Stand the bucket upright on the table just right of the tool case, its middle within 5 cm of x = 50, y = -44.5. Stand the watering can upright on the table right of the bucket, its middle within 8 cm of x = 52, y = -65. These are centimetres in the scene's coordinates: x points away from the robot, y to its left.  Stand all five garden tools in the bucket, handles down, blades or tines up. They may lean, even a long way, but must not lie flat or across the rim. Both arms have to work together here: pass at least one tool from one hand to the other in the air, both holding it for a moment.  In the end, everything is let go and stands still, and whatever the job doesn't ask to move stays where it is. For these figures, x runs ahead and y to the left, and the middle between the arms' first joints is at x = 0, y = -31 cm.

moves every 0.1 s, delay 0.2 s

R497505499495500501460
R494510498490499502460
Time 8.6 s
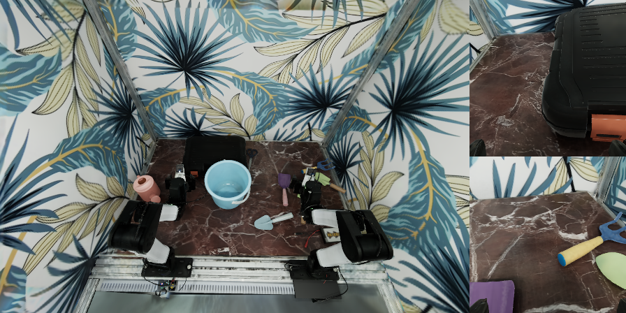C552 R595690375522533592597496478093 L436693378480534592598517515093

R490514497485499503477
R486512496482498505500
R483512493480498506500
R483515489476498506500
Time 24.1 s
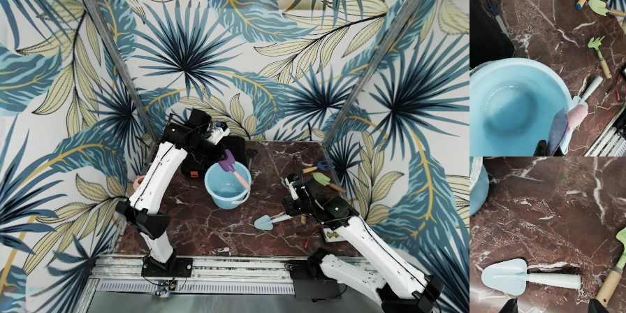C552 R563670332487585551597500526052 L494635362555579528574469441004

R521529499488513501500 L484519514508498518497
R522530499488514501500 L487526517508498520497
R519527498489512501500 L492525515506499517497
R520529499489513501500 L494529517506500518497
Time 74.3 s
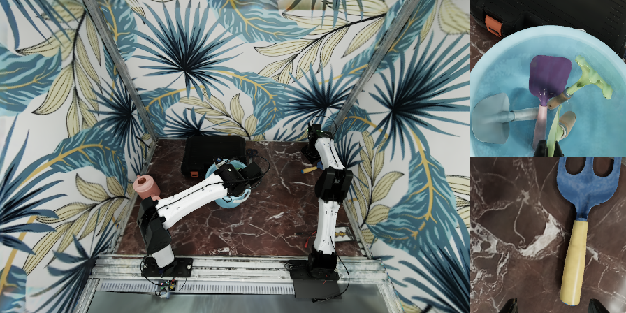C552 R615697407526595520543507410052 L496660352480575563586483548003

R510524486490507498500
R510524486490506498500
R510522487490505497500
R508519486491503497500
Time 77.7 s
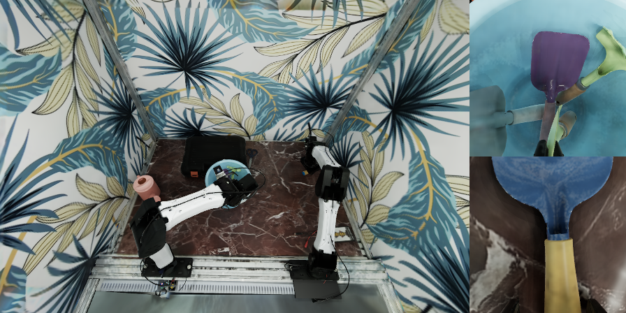C552 R620716402529595510533499406045 L495676351484575564588482544003

R500504499 L496509502
R500504499 L496509502
R500504499500501501460 L496507501498499502520
R500504499500500501460 L498507500498499502520
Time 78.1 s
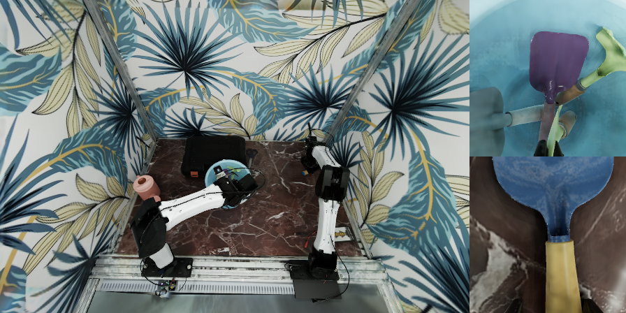C552 R620716402529595510533500406034 L495677352484575564588481544005

R499504498499500501477 L498506499498500502515
R499504496498500501480 L498506499
R499504496498500501480 L498506499
R499503497498500501480 L499505499
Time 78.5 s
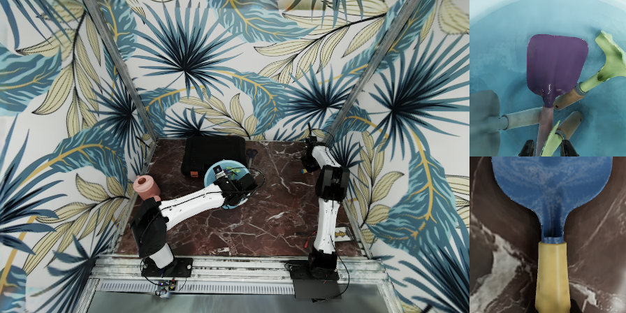C552 R620716403529595511533501405021 L495677352484575564588481544021

R494493497 L499493497
R488482497 L498480495
R478468495499496498490 L498463493
R470455495501493495490 L499447493500501496500
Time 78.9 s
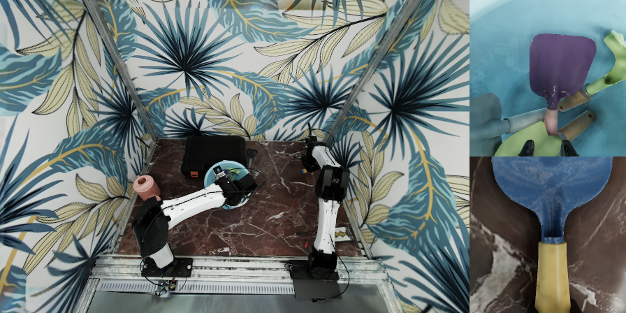C552 R619716402529595509532500405021 L494677351481576562588486545021

R464450495503488491490 L498441490498503492500
R462443494506484487490 L497440487496506489500
R472444496508486486490 L497445486496507488500
R477444497510485485490 L499448489495509486540
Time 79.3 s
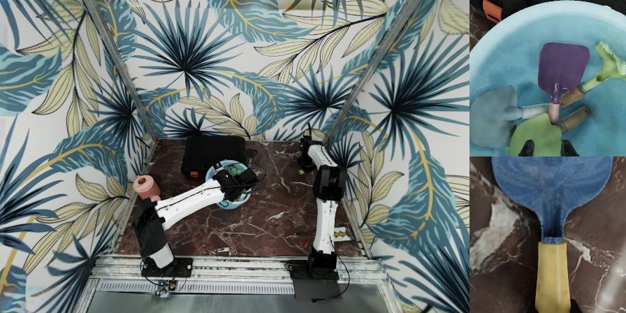C552 R607711397531595508542494409021 L494665349486580558589485543021

R478447498512483483490 L503452491494511484540
R482453498511485485490 L505460493495510486540
R477451498512484485490 L509461493496511484532
R475450500514483484490 L511460494496513483522
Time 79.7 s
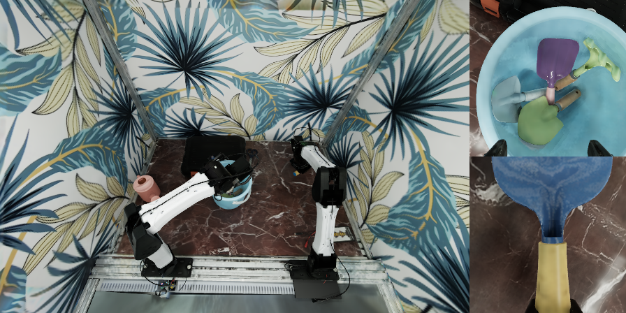C552 R599704392539591514555490417021 L493656347497587550590481538078

R480453499513485486490 L511462496497511483507
R477452497514484486490 L512460498497512482500
R476451496515483485490 L515462497496513481500
R480455496514486486490 L514466498498512484500
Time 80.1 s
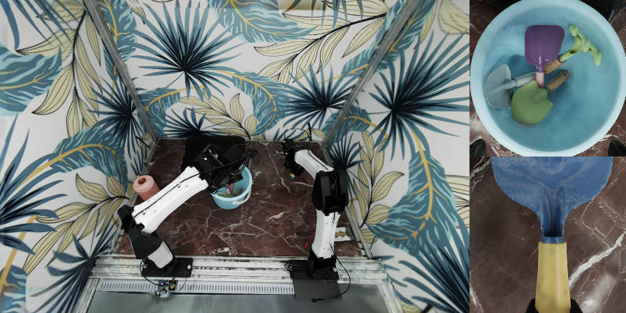C552 R591699388544586524566487426021 L495650346512590542590473533092

R476453496515485486490 L517469499497513483500
R475453494516484486490 L518471499496514483500
R480457494514486488490 L516472501498512484500
R477454492515485488490 L517470500498513483500
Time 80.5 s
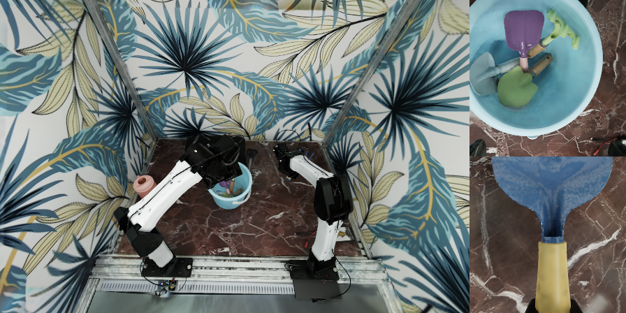C552 R583695383548581534575483436021 L497645346525591533589465528092

R475453492517484487490 L519469499497514481500
R479458492515487489490 L517471500499512483500
R476457490516486489490 L518473500499512483500
R476456489517485489490 L519473498498513482500
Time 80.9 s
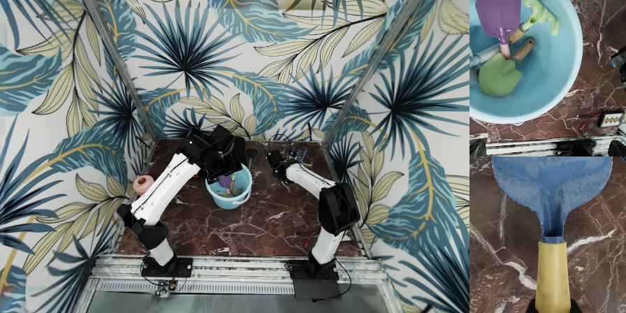C552 R575690376548574546583477449021 L500641348539589523587456523092

R480460489515487490490 L517473500500511484500
R476457488516486490490 L516475501500511484500
R476456487517485490490 L516477500500511485500
R480461488516488491490 L514478500502509487500
